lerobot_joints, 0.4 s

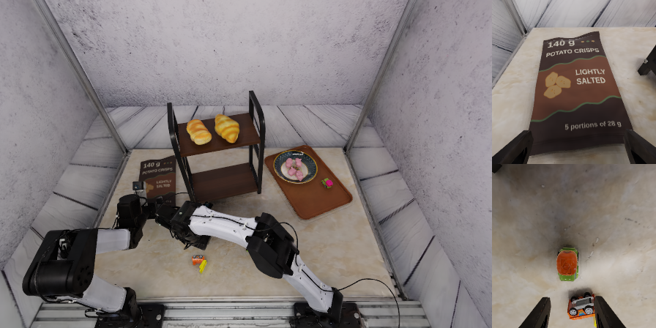R joints 66 131 114 -67 12 85, 229 111 76, 23 1 -97, -35 -93 -9, 41. L joints 2 89 25 34 -5 -1, 388 333 86, 87 11 -48, 11 -99 -3, 87. Camera -130 -59 886, 66 0 -75, -1 -100 -1
{"right_j1.pos": 66.2, "right_j2.pos": 131.3, "right_j3.pos": 114.5, "right_j4.pos": -67.3, "right_j5.pos": 11.6, "right_j6.pos": 85.2, "right_grip.pos": 47, "left_j1.pos": 2.0, "left_j2.pos": 88.9, "left_j3.pos": 25.4, "left_j4.pos": 34.1, "left_j5.pos": -4.9, "left_j6.pos": -0.6, "left_grip.pos": 100}

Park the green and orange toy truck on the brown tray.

{"right_j1.pos": 67.3, "right_j2.pos": 132.5, "right_j3.pos": 115.7, "right_j4.pos": -67.0, "right_j5.pos": 14.5, "right_j6.pos": 87.3, "right_grip.pos": 48, "left_j1.pos": 2.0, "left_j2.pos": 88.9, "left_j3.pos": 25.4, "left_j4.pos": 34.1, "left_j5.pos": -4.9, "left_j6.pos": -0.6, "left_grip.pos": 100}
